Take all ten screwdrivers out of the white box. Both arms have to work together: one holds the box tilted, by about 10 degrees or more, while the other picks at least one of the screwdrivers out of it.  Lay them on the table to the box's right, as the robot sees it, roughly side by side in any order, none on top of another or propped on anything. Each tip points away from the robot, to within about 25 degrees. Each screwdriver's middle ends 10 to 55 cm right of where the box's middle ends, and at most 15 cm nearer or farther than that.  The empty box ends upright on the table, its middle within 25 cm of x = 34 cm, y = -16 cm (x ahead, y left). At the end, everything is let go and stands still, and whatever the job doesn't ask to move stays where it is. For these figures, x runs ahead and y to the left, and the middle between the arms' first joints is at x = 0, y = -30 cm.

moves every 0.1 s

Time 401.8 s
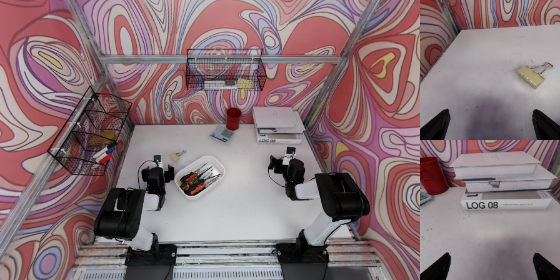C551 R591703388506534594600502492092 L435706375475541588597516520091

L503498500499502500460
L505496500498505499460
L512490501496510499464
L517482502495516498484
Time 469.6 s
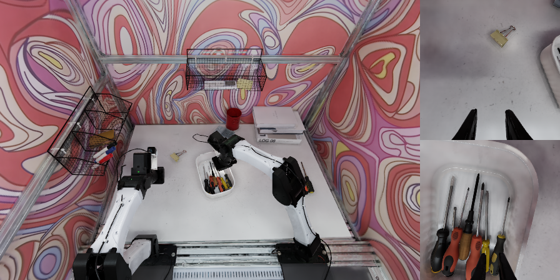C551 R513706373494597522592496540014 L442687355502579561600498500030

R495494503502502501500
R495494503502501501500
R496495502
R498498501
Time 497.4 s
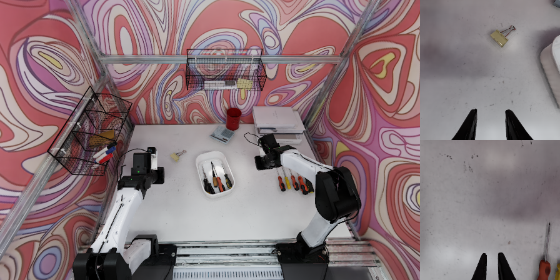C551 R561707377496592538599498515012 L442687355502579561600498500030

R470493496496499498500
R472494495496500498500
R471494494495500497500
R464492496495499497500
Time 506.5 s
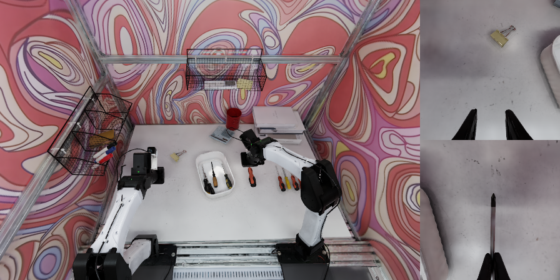C551 R548705378501595532600497507004 L442687355501579561600498500030

R538496506507500502497
R531493507507501502497
R530493508507500502497
R531494508508499502497
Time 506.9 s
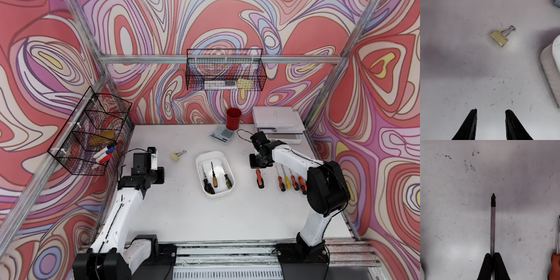C551 R559709377502595532600497504004 L442687355501579561600498500030

R538497506507500501497
R532494507507500501497
R530495508507500501497
R531497508508499501497
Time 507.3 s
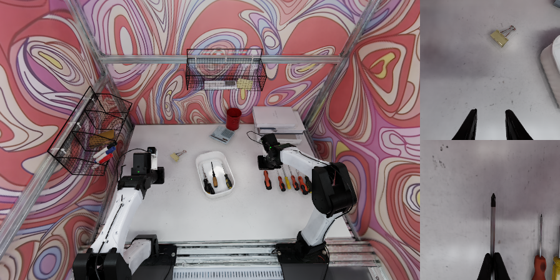C551 R570712377503595531600497501004 L442687355501579561600498500030

R533499506507499501497
R531503507507500500497
R521504508507499500497
R511502508507497500497
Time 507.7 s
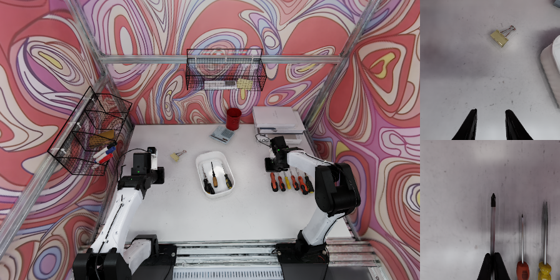C551 R579717377504595532600496499004 L442687355501579561600498500030

R506504506506497501497
R504505505505498500497
R503508503504498500497
R503508503503499500497
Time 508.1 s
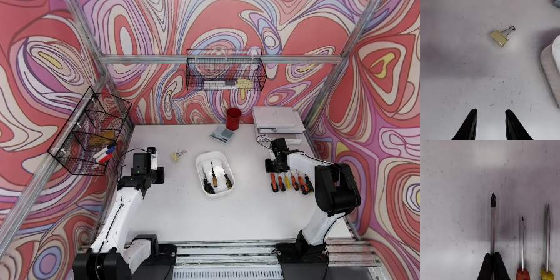C551 R580719377503594534600497500004 L442687355501579561600498500030

R504507502
R504506501501499500497
R504505499
R504506498500499500497
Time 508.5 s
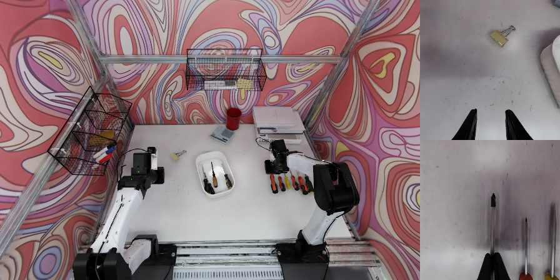C551 R580721377503594533600497500004 L442687355501579561600498500030

R505506497
R505505498
R504503499
R504501501
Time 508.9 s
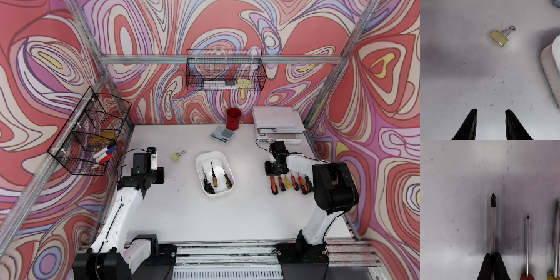C551 R580723376503595532600497500004 L442687355501579561600498500030

R504500502
R504500501
R504500501
R503500501
R502498501
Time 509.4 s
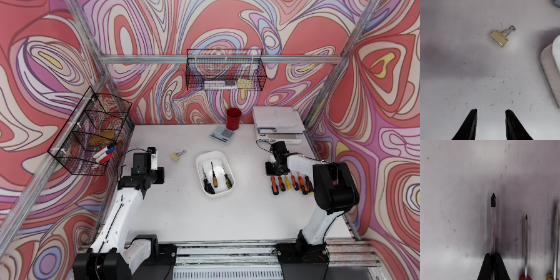C551 R580723376503595532600497500004 L442687355501579561600498500030

R500498501
R501498501
R501498501
R501498501
R501498501
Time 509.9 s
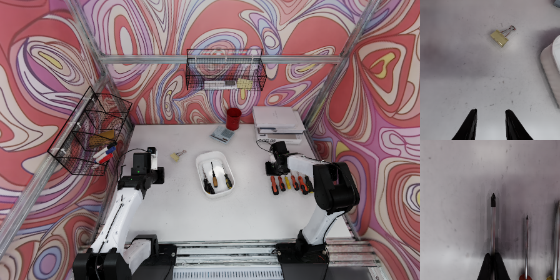C551 R580723376502594533600497501004 L442687355501579561600498500030

R501498501
R501498501
R500498501
R500498501
R500498501500500499515
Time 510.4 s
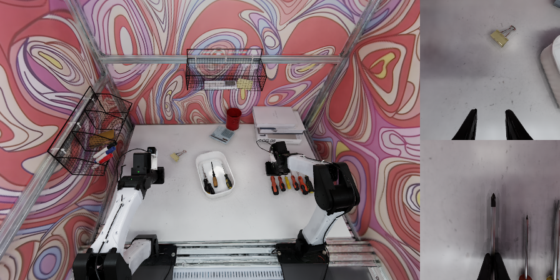C551 R580723376502594533600497501005 L442687355501579561600498500030

R500498501500500499515
R500490501500500500511
R500482500
R493467500
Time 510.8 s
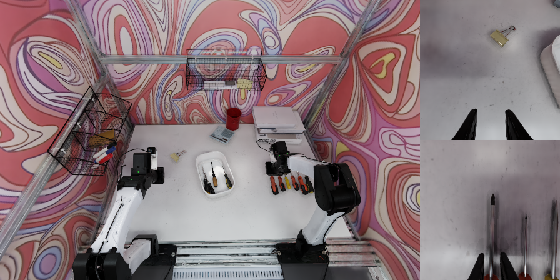C551 R580721376502594533600497501017 L442687355501579561600498500030

R485454502499499500500
R471458502498498499500
R461471498496498499500
R456486492493499499500
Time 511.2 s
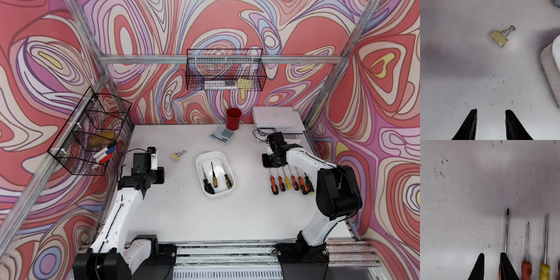C551 R571708380500593537600497506017 L442687355501579561600498500030

R458495490492500499500
R460499493492501498500
R459502495491501498500
R470503495492502498500
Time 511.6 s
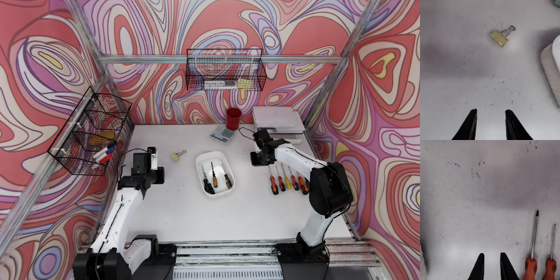C551 R557705380498594534599498510017 L442687355501579561600498500030

R470502495493502498500
R468502494493502497500
R461501496493501497500
R467503495494501497500
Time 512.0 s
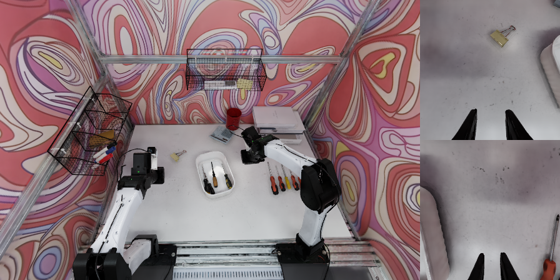C551 R545703381497595532599499513017 L442687355501579561600498500030

R468503494493501497500
R468503494493502496500
R462501497494501496500
R471504494494501496500
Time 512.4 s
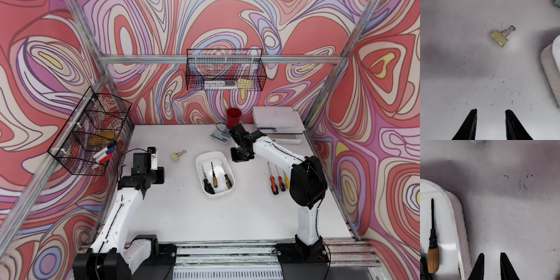C551 R533701382496595531599499515017 L442687355501579561600498500030

R470507491493501496500
R469509491493502496500
R462509494494502496500
R471510492494502496500
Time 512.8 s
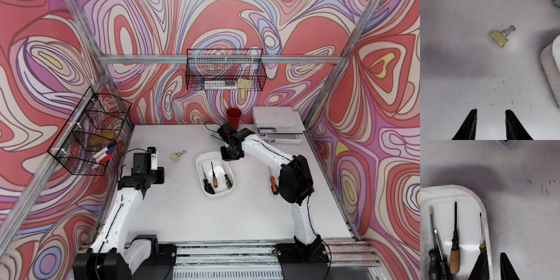C551 R521700383495595530599500517017 L442687355501579561600498500030

R472512490494502495500
R478514490494503495500
R477514492495503495500
R483515492495504495500
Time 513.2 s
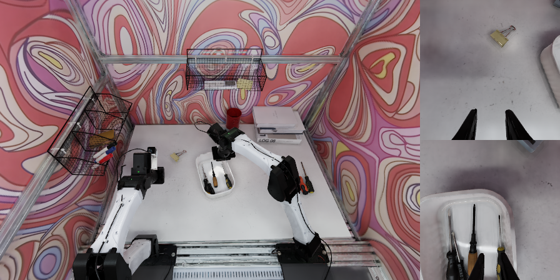C551 R512700383495596528598500517017 L442687355501579561600498500030

R485515491496503495500
R489513491496503495500
R492513492496503495500
R493512493496503495500
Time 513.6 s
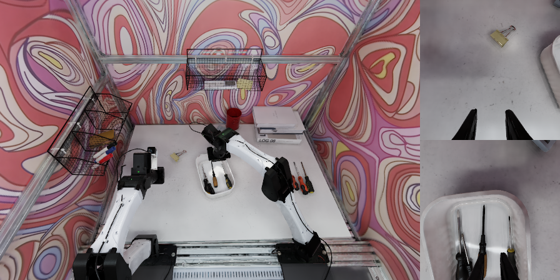C551 R507701383495596528599500517017 L442687355501579561600498500030

R494513492496502495500
R494514492496502495500
R493514491496502495500
R494514492497502495500
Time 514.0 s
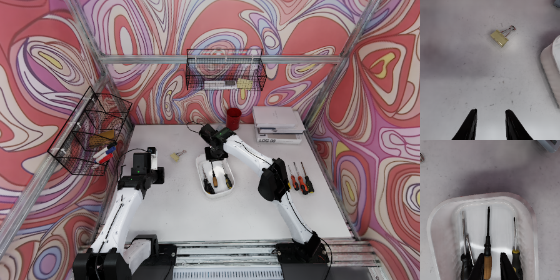C551 R504701383495596528599500517017 L442687355501579561600498500030

R498514492497502495500
R501514492497502495500
R502513493497502495500
R502513493497502495500
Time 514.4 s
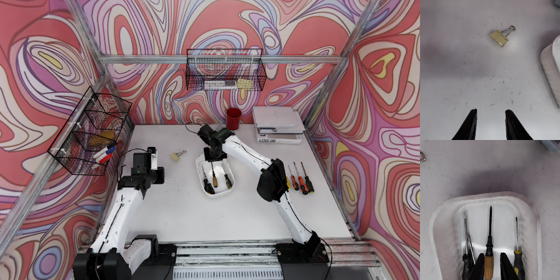C551 R503701382496596528599500516017 L442687355501579561600498500030

R502513493497502495500
R501511494497502496500
R501507496498501497500
R501502498
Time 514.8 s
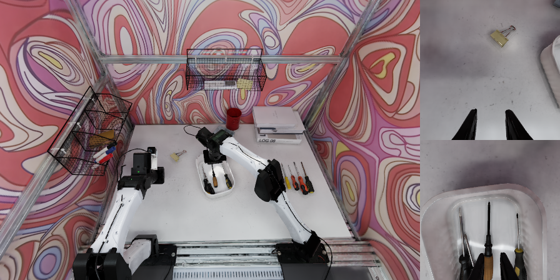C551 R504705381500597525599496515017 L442687355501579561600498500030

hold
R500498501
R499498501
R499498501
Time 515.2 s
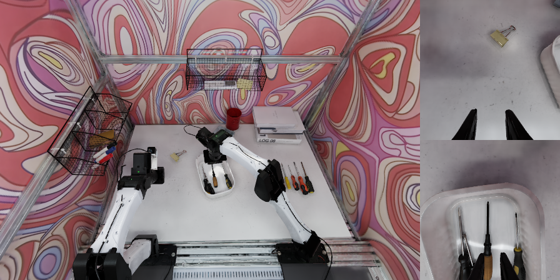C551 R504704381500597525599496515017 L442687355501579561600498500030

hold
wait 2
R498507499
R496514497
R495527497
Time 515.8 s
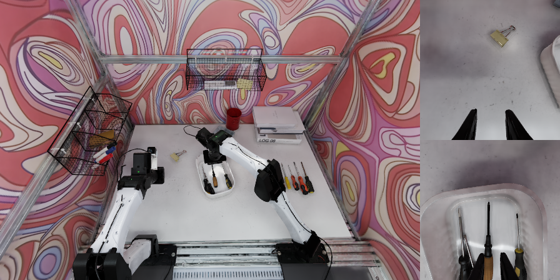C551 R504707380501597525599495515017 L442687355501579561600498500030

R495534496
R494530499
R493515503503501504500
R493509506504501504500
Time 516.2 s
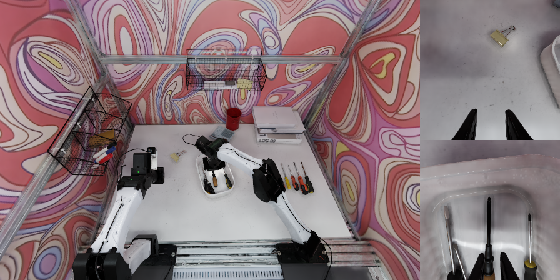C551 R503717378503597522599494515017 L442687355501579561600498500030

R495509505503501504500
R496510503502501503500
R498510502
R498507502
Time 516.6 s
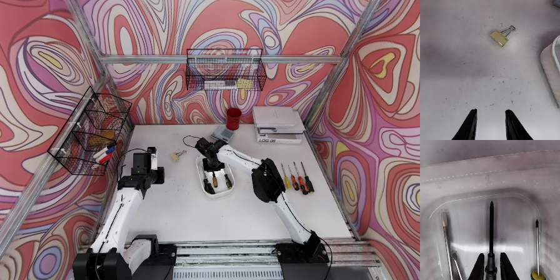C551 R503721379501597524599495514017 L442687355501579561600498500030

R498507501
R499507501
R499508500
R500511500
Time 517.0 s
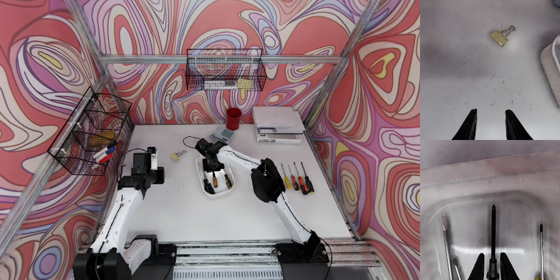C551 R502722380500597525599496514017 L442687355501579561600498500030

R501511499
R500508499
R500505500
R500505499
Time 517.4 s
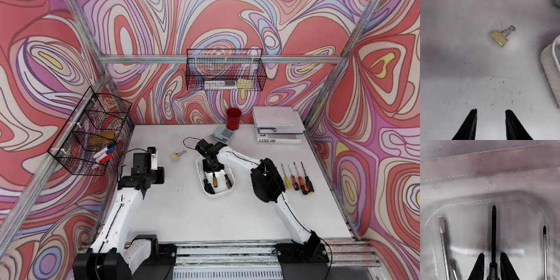C551 R502723380500597525599496514017 L442687355501579561600498500030

R501505499
R501505499
R501504498
R501502499
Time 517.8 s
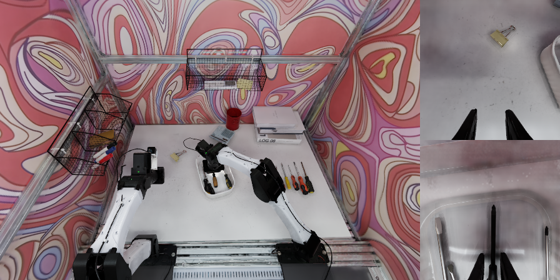C551 R502724380500597525599496514017 L442687355501579561600498500030

hold
hold
hold
R500501499500500500482
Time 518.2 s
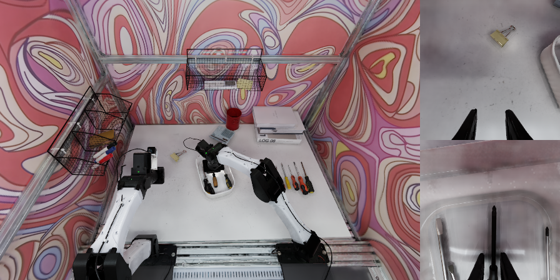C551 R502724380500597525599497514012 L442687355501579561600498500030

R500501499500500500482
R502501498499500499493
R502500498499500499493
R503496497499500498493
R505492495498500498493
R505479497
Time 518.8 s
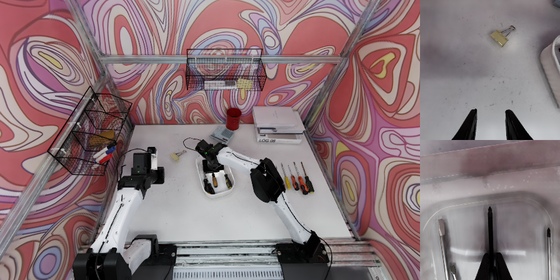C551 R502724380500597525599497514007 L442687355501579561600498500030

R504466498
R501447500501500500493
R496434505506500502493
R498428508509501505493
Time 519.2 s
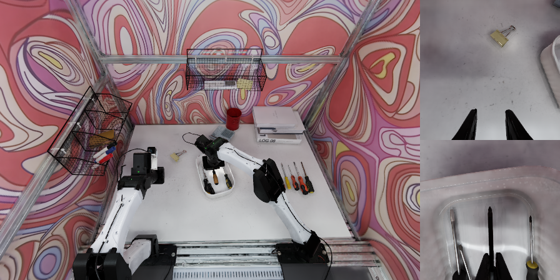C551 R502714379501597524599496514007 L442687355501579561600498500030

R502424511512502506493
R517434511513503507493
R529440514514503508493
R527452513512503507493
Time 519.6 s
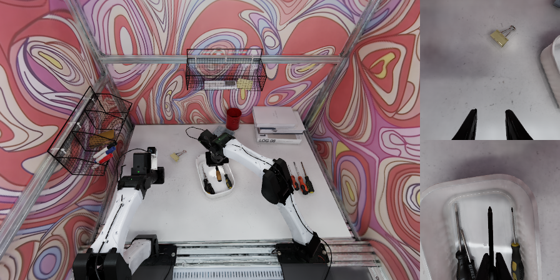C551 R508702378499596529599497512007 L442687355501579561600498500030

R529464519511503506493
R530476518510501505493
R537485510507500502493
R528480511507499503493
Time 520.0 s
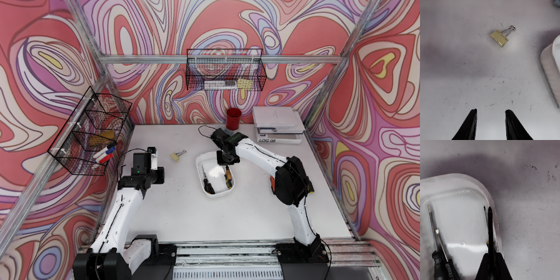C551 R519703378501596529600496508007 L442687355501579561600498500030

R526474514509499505493
R527474514509499506493
R535479510508499505493
R525478512508499505493
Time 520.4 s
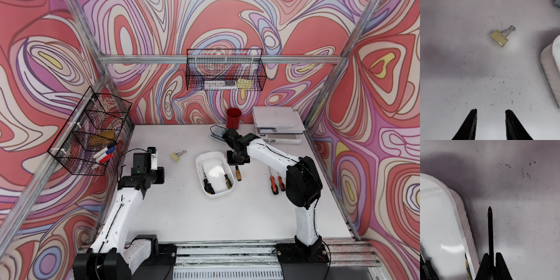C551 R533703379503595530600496504007 L442687355501579561600498500030

R524482513508498505493
R523486513508498505493
R531490511508498504493
R523486513508498504493
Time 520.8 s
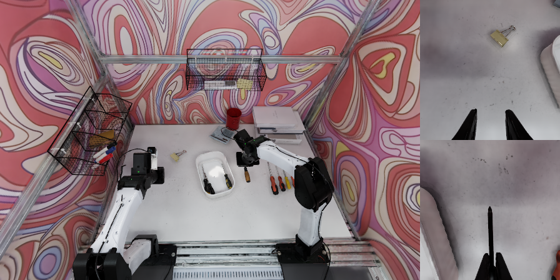C551 R545706378504596529600495502007 L442687355501579561600498500030

R522486515509498505493
R522488515509498505493
R530494512508498504493
R524490513508498504493
